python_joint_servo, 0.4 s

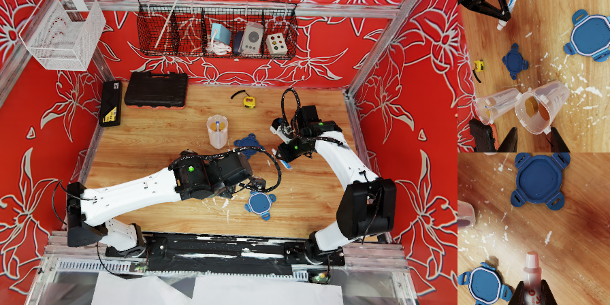R joints 12 91 70 -56 -20 -22, 316 -186 121, 16 39 -91, 60 -77 -22, 17. L joints -70 87 84 -58 -22 38, 190 -13 222, 52 -28 -81, -82 10 -56, 29. Camera -112 -10 908, 48 1 -88, 4 -100 1
right.servo_j([0.202, 1.596, 1.230, -0.970, -0.350, -0.385])
right.gripper.move(0.017)
left.servo_j([-1.223, 1.517, 1.464, -1.015, -0.385, 0.662])
left.gripper.move(0.029)

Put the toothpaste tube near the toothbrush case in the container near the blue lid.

right.servo_j([0.355, 1.608, 1.390, -1.057, -0.288, -0.016])
right.gripper.move(0.000)
left.servo_j([-1.308, 1.443, 1.407, -0.994, -0.588, 0.829])
left.gripper.move(0.030)
